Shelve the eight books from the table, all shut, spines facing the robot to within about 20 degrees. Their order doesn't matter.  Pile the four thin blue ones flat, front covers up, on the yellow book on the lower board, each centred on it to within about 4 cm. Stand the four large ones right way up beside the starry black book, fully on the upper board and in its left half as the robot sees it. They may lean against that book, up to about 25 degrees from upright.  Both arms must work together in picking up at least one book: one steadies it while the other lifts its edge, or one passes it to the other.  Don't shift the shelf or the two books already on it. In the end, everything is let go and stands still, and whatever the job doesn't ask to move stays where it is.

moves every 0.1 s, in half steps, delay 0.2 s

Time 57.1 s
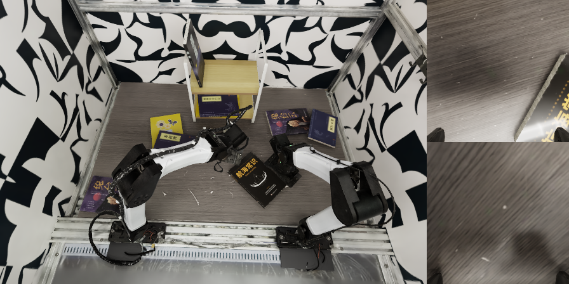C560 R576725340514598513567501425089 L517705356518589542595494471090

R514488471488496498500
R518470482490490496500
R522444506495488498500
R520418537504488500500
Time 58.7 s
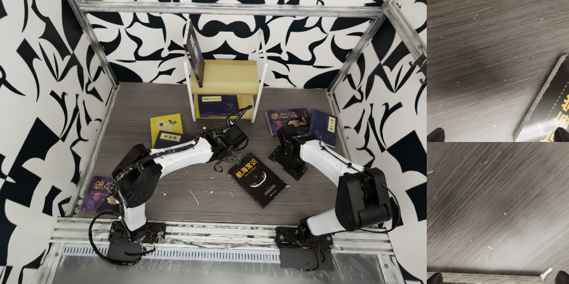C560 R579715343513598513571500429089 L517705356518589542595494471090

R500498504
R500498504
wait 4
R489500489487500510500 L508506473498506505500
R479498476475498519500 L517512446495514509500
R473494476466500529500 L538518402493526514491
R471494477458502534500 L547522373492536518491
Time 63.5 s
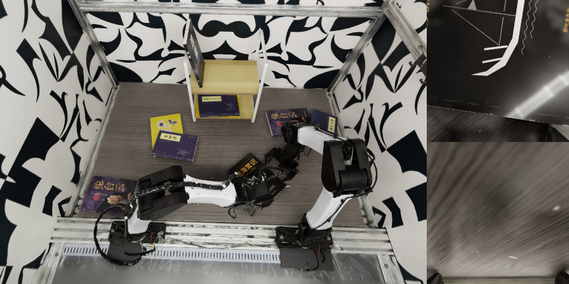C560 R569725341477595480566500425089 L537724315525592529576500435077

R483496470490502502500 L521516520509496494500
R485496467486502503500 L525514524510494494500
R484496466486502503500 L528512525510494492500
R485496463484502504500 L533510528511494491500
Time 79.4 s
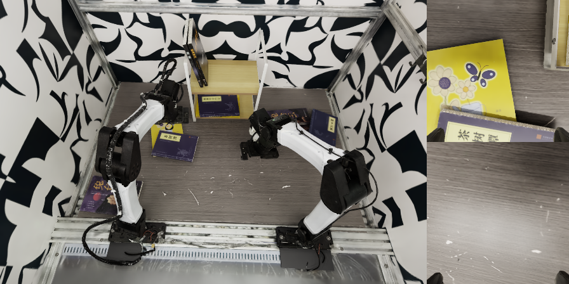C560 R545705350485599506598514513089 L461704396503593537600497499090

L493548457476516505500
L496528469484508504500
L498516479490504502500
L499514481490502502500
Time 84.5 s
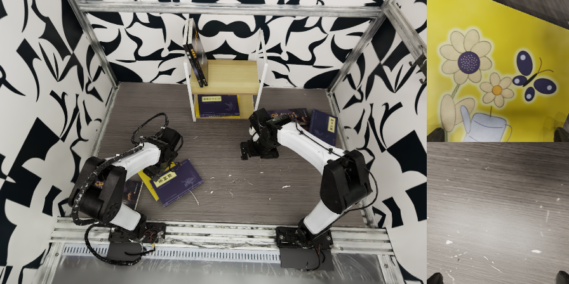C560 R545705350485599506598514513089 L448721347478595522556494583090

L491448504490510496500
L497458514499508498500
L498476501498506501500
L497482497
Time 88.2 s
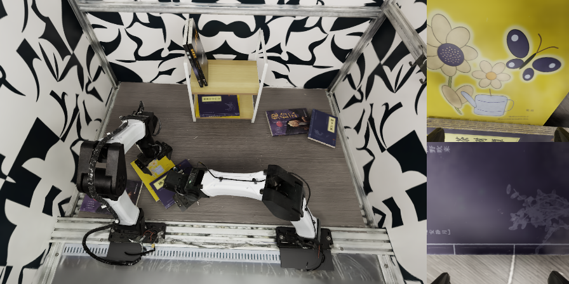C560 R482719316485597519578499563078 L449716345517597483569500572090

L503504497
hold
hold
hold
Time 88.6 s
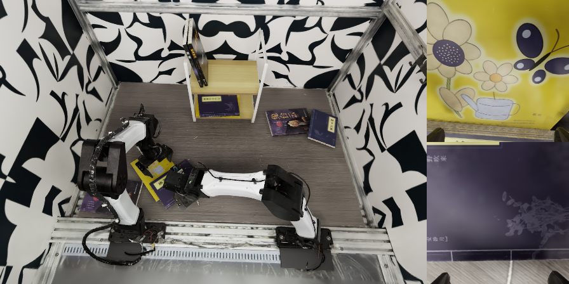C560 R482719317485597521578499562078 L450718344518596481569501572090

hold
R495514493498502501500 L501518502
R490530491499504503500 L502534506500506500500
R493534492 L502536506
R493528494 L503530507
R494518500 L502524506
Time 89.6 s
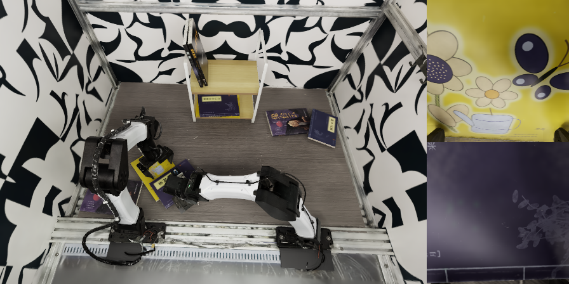C560 R480725316484596521579500561078 L450721344520596480570500572090

R503518503501502497500 L522524469494500502500
R499516507502502499500 L527522461492500501500
R496514510504502500500 L532522452488502498500
R488510518506504504500 L528522452484502498500
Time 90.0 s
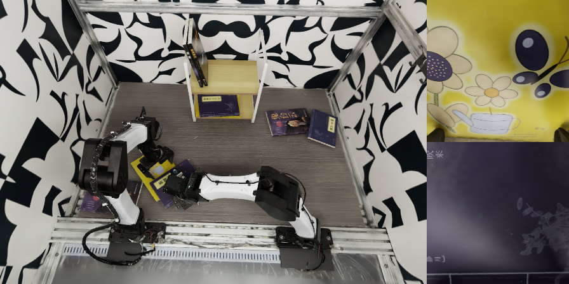C560 R480725316483596522580501560078 L451721343519597483570499572090

R485508526507506508500 L525522451481502497500
R480506530510506509500 L526522446478500494500
R475504529510506509500 L526522446478500494500
R472502533511508511500 L525522445476500495500
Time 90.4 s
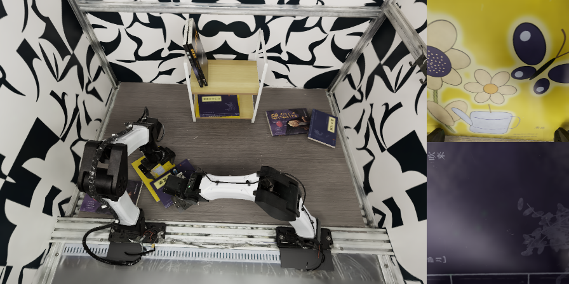C560 R479725316483596522580500560078 L452721343517597484571499571090

R468500537512508513500 L522522443474500495500
R465498542514508514500 L522524442474500493500
R462496546515510516500 L521524440472500494500
R461496546515510516500 L523524439472500494500
R461496548515510516500 L523524439472500494500
R461496546515510516500 L521524440472500494500
R461496546515510516500 L521524440472500494500
R461496546515510516500 L523524439472500494500
R461496546515510516500 L523524439472500494500
R461496546515510516500 L523524439472500494500
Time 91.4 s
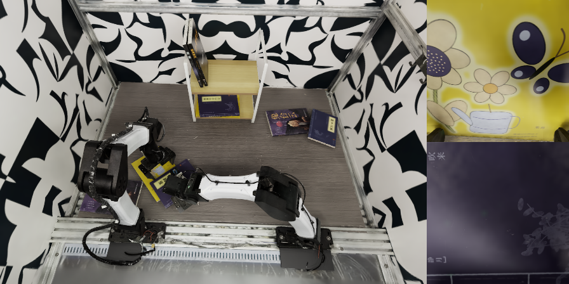C560 R479725316483596522580500560078 L452721343517597484571499571090

R461496546516510517500 L521524440472500494500
R461496546516510517500 L523524439472500494500
R453468549515510520500 L523524439472500494500
R446442552514510523500 L523524439472500494500
R424412552509510537500 L523524439472500494500
R401384553505510554500 L521524440472500494500
R400382556499506572500 L523524439472500494500
R401380560494502587500 L523524439472500494500
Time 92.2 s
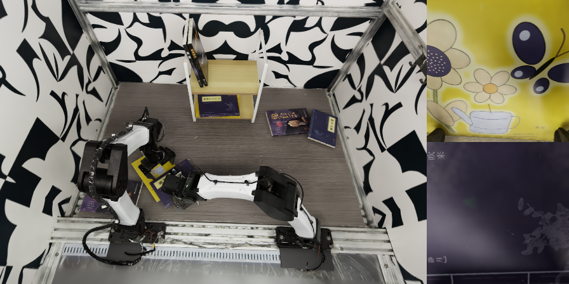C560 R479724316485597520580500560078 L452721343517597484571499571090

R402372566498488602500 L521524440472500494500
R399360571508472609500 L523524439472500494500
R412366566516468608508 L523524439472500494500
R425372559523466603508 L523524439472500494500
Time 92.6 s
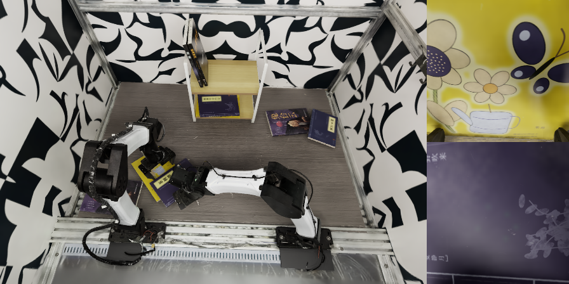C560 R479723317469595509578519560078 L452721343517597484571499571090

R433378558517494595506 L521524440472500494500
R442388558508516583500 L521524440472500494500
R445392561495546573500 L521524440472500494500
R453398569483570565500 L521524440472500496500
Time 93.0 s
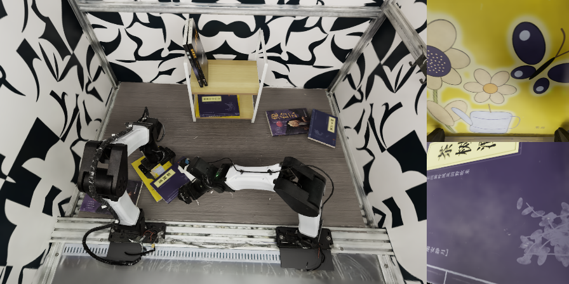C560 R478720320439579503562545564086 L452721343517597484571499571090

R460404583477596561500 L520524442474500495500
R471410598477614555500 L519524445474500495500
R470414596479624554493 L519524447477500496500
R470420575474622554493 L518524449477500496500
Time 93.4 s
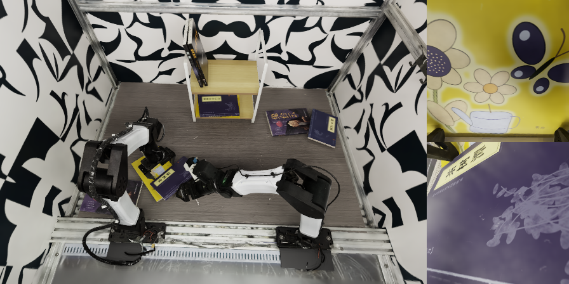C560 R476718320431572509568560541086 L452721343517597484571499571090

R495428595465634562488 L519524451477498496500
R523434620456642568492 L519524451476496495500
R533438623460638572479 L521524446475496493500
R540442620464634571483 L521524435472496494500
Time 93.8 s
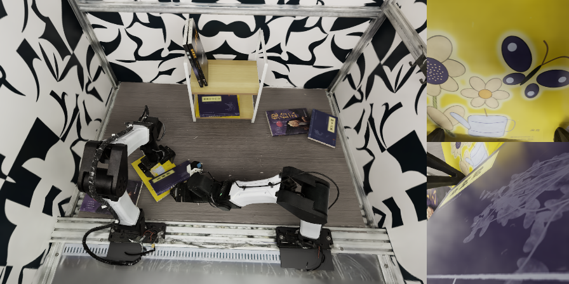C560 R470714317428564527568572509071 L451721346514598489572497569090

R549462616478614557473 L519524425467496494500
R554494595484582541481 L517522426467494494500
R548522565492552523472 L515522427467496494500
R517510530503524518481 L514522429468496496500
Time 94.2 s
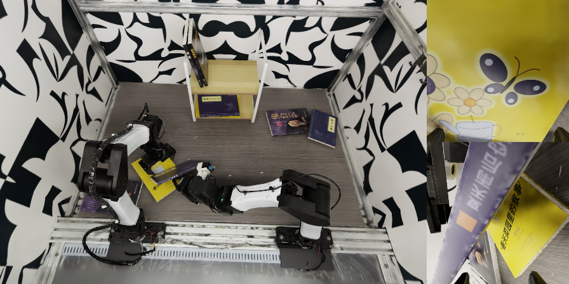C560 R475710328435553554544584470037 L451721347514599491572496569090

R496486517506512519472 L511516437470498495500
R492478512507506517481 L507510443472498494500
R488468513509504516495 L503502449472498494500
R487462516510504515500 L499496455474498495500
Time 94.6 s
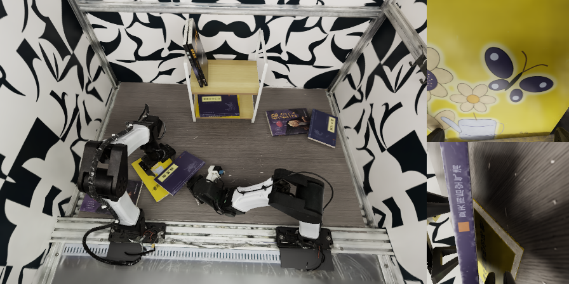C560 R479717330440554559541584464003 L451721346515598490572496570090

R485440517514504518500 L494482464477500496500
R486420514518504523500 L488470475480500498500
R492408507519502525500 L484458493486500497500
R498396501522500528500 L483450518495500498500
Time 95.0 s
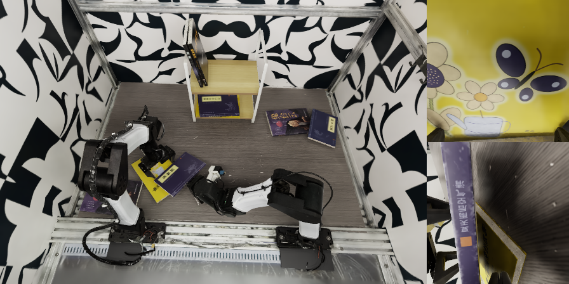C560 R479716330440553560539585464000 L451721344517597484571500571090

R492398501519500527500 L488462518
R485410506518500523500 L494476507
R482426509515500520500 L498488496
R484436509513500516500 L499490498
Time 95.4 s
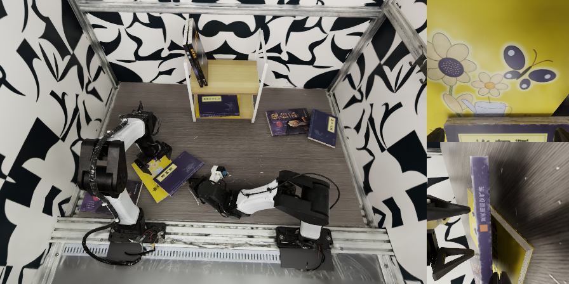C560 R481712329438548563535588467000 L449716346518597482570501571090

R484436509511500517500 L500490500
R486438508511498517500 L499490503
R486442508510498515500 L500490504
R489456505507500512500 L500494504
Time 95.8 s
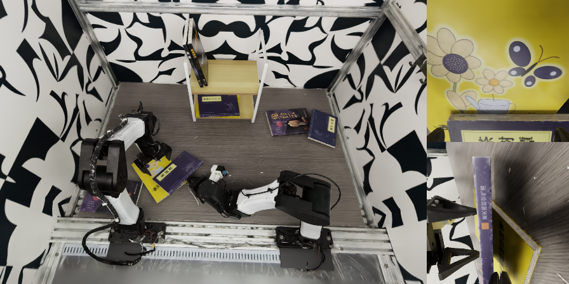C560 R480709330437544564533590470000 L449715345518596480571502571090

R495482504
hold
R498506501
R498506501
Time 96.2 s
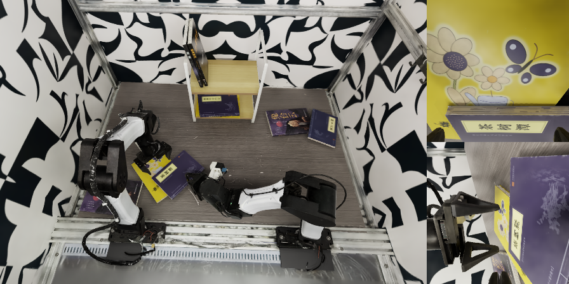C560 R479703331435538566527592473000 L449714345518596480571502571090

R497504499
R498506501
R500506500
R500508500
R502510499
R502510499
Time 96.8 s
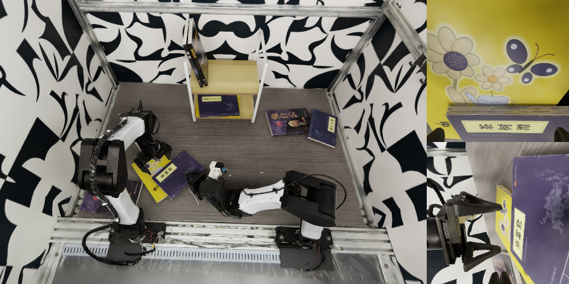C560 R478702331435538566527593473000 L449714345518596480571502571090

R501510497
R501508497
R502508499
R500506500
R500504500
R499504498
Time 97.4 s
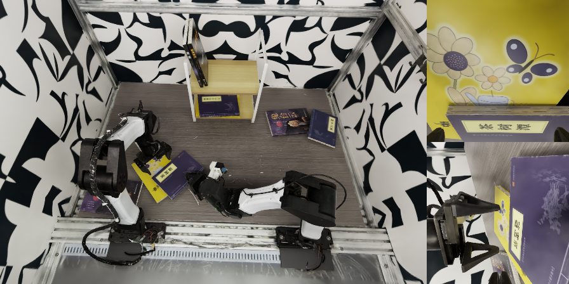C560 R479703331435538566527592473000 L449714345518596480571502571090

R500504500
R513506488501500502514
R525508477501502502513
R537512468501502502524
R540506466502504504514
R533486476502504510508
R526472483503504514514
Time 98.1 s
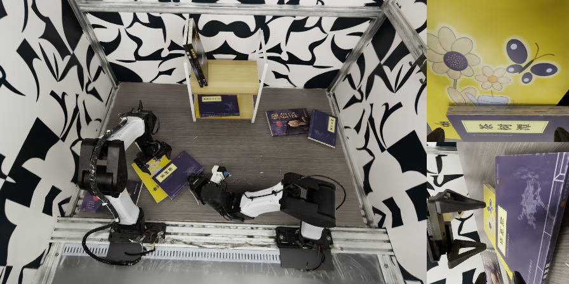C560 R482708327436542564532591472022 L449714345518596480571502571090

R521472487503504514514
R519478488504504509507
R518482486503502507500
R519482488503502507500
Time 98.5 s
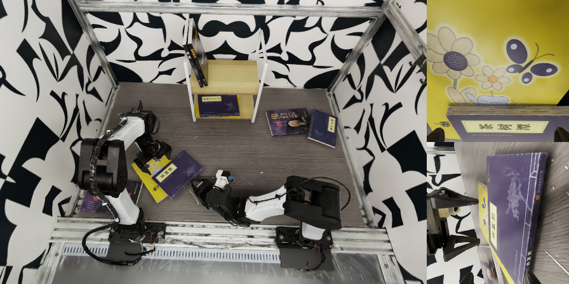C560 R485708324436542564531591472039 L449714345518596480571502571090

R519482488503502507500
R518482491503502507500
R512480493503502507500
R510480498502504510500
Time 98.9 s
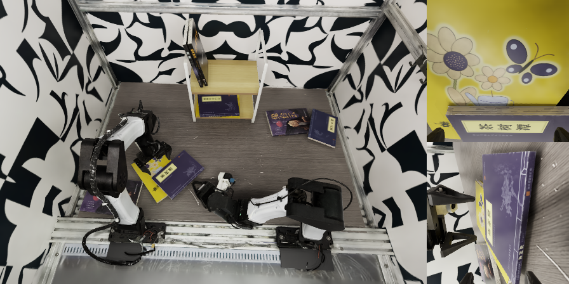C560 R487709321435542564532591473040 L449714345518596480571502571090

R508478499502504510500
R509478501504504509500
R509482501503502507500
R508482499503502507500
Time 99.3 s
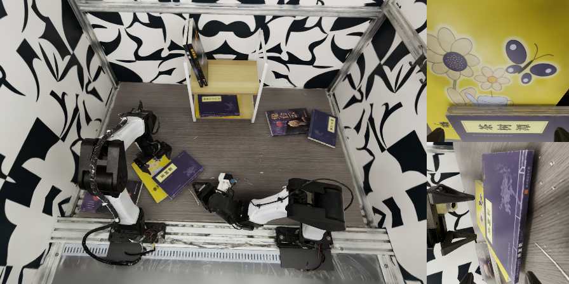C560 R487709321435542564531591472040 L449714345518596480571502571090

R506482500502502506500
R503486501
R500492500
hold
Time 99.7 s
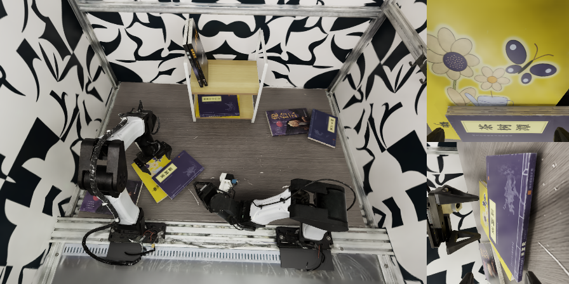C560 R488707321435539565528592473040 L449714345518596480571502571090

R502504499
R502504499
R502504499
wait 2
R509524496508486462500 L500496500
R519546494518474423500 L502494499498498501500
R511540495525458397514 L502492504
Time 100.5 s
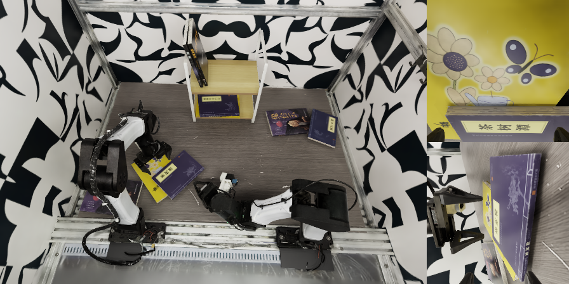C560 R488707321435539565529592474040 L449714345518596480571502571090

R497522499528446387514 L503488507
R497518497520434384519 L505486507
R510526498514430380512 L505486502496496500500
R524540495504422377517 L506486500496496500500
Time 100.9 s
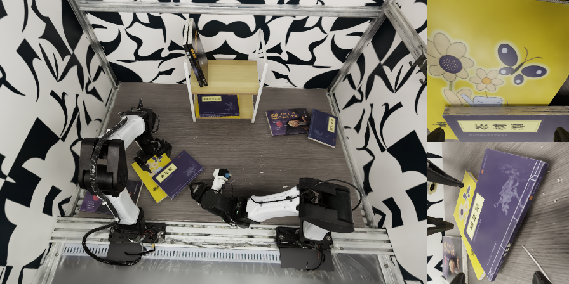C560 R487708320443555560565576492055 L449714347518597481571501571090

R530554488495416377512 L506486500494496500500
R536566483485410379507 L508484503496494500500
R540564477477404384500 L509484507496494500500
R520548490475414407500 L510490509497496499500
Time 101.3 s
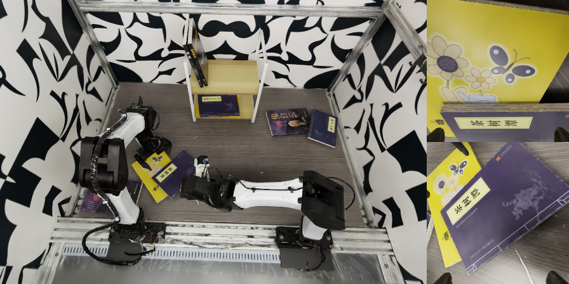C560 R482705323459579546591531527075 L449712350518597482570500571090

R497536503475424428500 L511496511499496498500
R503546501478448451500 L509512507
R517558493482466466500 L509524507500498500500
R539576480484480472500 L508538499497498499500
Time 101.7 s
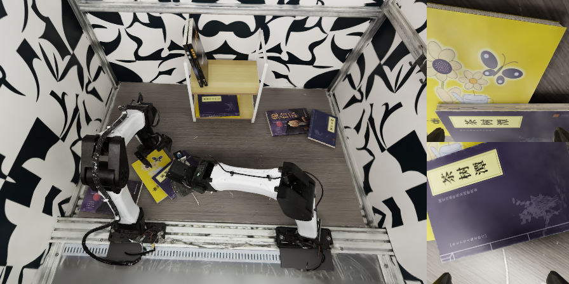C560 R477707326474592529582505557076 L449711352518597483569500573090

R539582480486488476500 L508548488496498500500
R533572485487494479500 L506540483493498499500
R522554491490496485500 L507526486
R513534495492498490500 L506510493
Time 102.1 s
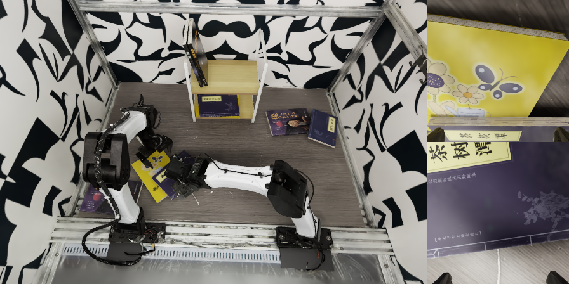C560 R480714324480595524578501562076 L449716352518597482569501573090

R513528495493498492500 L508506493
R515528494492498490500 L508506488
R517528493492498490500 L506504489
R515526494492498490500 L505502491
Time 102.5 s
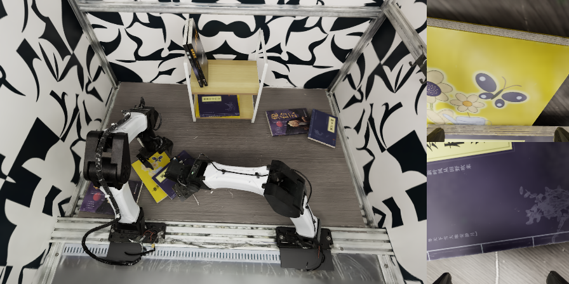C560 R480716324481595523578500563076 L449717352518597482568501573090

R516520496494500491500 L506500498
R512512497497500493500 L506500498
R507504497
R504500498
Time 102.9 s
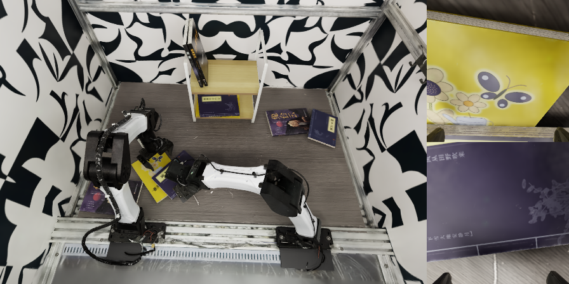C560 R482719324483596521577500564076 L450718351519596481568502573090

hold
hold
hold
R496498502
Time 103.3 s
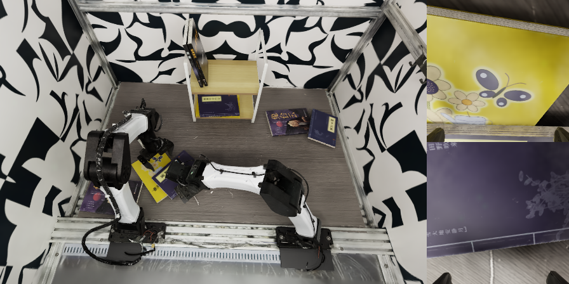C560 R483719323485597520577499564076 L450718351519596480568502573090

R496496502
R496496502
R496496502
R496496502
R496496502
R496496502
R496496502
R496496502
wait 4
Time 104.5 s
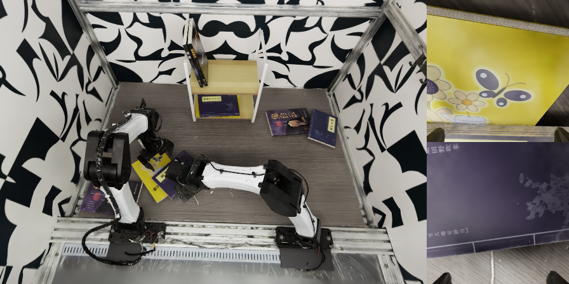C560 R482719323485597520577499564076 L450718351519596480568502573090

R499516503 L499516503
R497530503501500502500 L500532506503500501500
R497536503 L500536506
R501536502 L500534506
R503534501 L500528506
R504532500 L502526504500498500500
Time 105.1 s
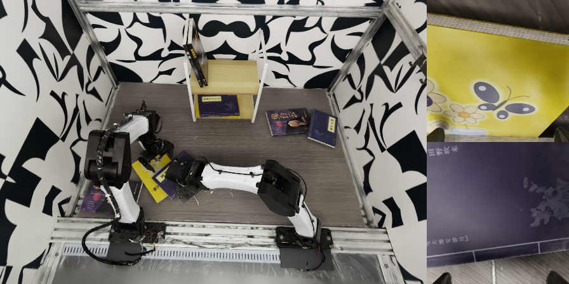C560 R482721324484597521577499563076 L450721351519596481568501573090

R504532500 L509526494
R508534499 L514524488497498499500
R505526502 L521524478
R502520504501500502500 L527522472492500497500
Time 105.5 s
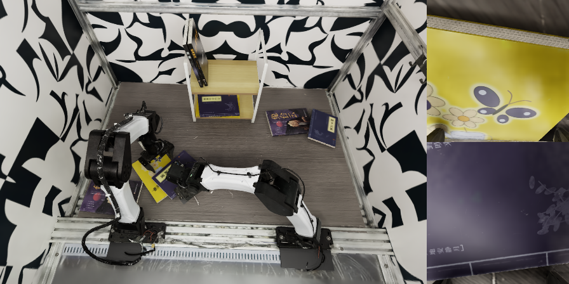C560 R481724324484596521577499563076 L450722351518597481567501574090

R500518506501502502500 L533522465491502495500
R497516510503502503500 L535520460488502492500
R492510518507504506500 L532520461488500492500
R486508525507506508500 L529520460484498492500
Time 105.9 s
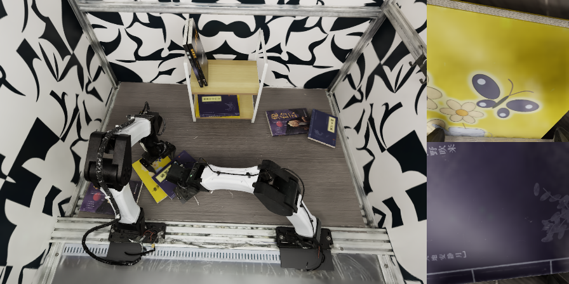C560 R480725324482596522577500563076 L452722349516597483568502573090

R482506531509506511500 L528520458481498490500
R479504532512508513500 L529520456480498489500
R476500538512508513500 L529522454478498489500
R474498541512508514500 L528522452478498489500
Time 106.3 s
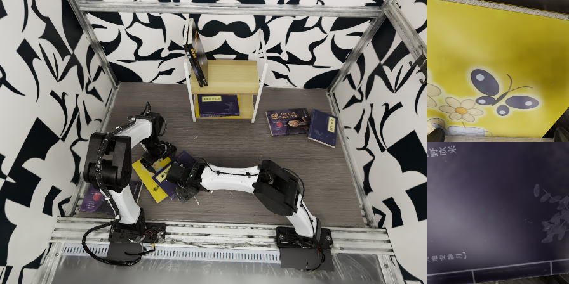C560 R480725324482596522577500564076 L452722349515598484569502573090

R469496547513510516500 L527524450476498488500
R467494550516510517500 L526524448474498489500
R465494551516510517500 L526526446474498489500
R465494551516510517500 L526526448474498489500
R465494551516510517500 L526524448474498489500
R465494551516512519500 L526524448474498489500
R465494551516512519500 L526526448474498489500
R465494551516512519500 L526524448474498489500
R465494551516512519500 L526524448474498489500
R465494551516512519500 L526526448474498489500
R465494551516512519500 L526526448474498489500
R457468554515512522500 L526526448474498489500
R449442555514512524500 L526524448474498489500
R428414557510510539500 L526524448474498489500
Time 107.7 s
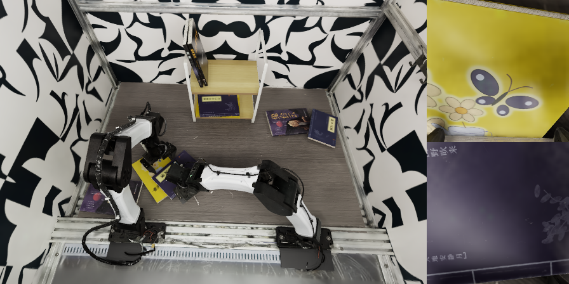C560 R480725324483596521577500564076 L452722349515598484569502573090

R409386557507510555500 L526526448474498489500
R408388559499506572500 L526526448474498489500
R409388563494504587500 L526526448474498489500
R408380570500488600505 L526526448474498489500
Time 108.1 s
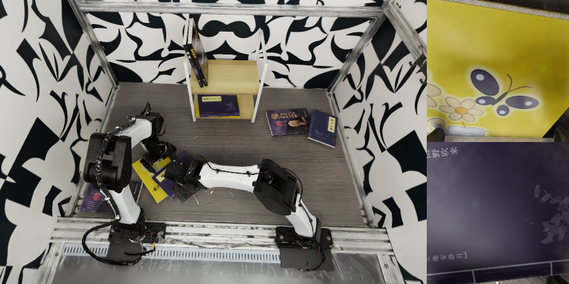C560 R480723324483597515577503564076 L452722349515598484569502573090

R407374573509474607505 L526524448474498489500
R421380571517470605507 L526524448474498489500
R435388568524472600505 L526526448474498489500
R444392570518498592500 L526524448474500489500
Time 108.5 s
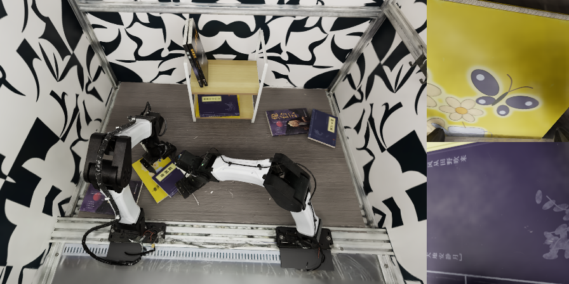C560 R479721325461592502570528566081 L452722349515598484568502573090

R447394571511522584500 L526524446474502489500
R448396573500552574500 L526524446476502488500
R453400582490576567500 L526526448476502488500
R461404596484600561500 L525524451476504488500
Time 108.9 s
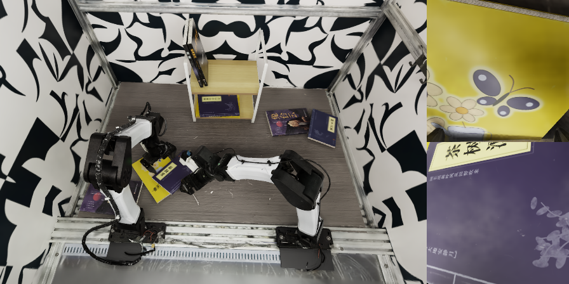C560 R479719327438578497559549565085 L452722349515598484567502574090

R467408611482620557500 L524524453478504489500
R467412609483630554494 L523524456478504489500
R474422580476626553494 L522524459480502489500
R509450585462632554489 L524524458480500489500
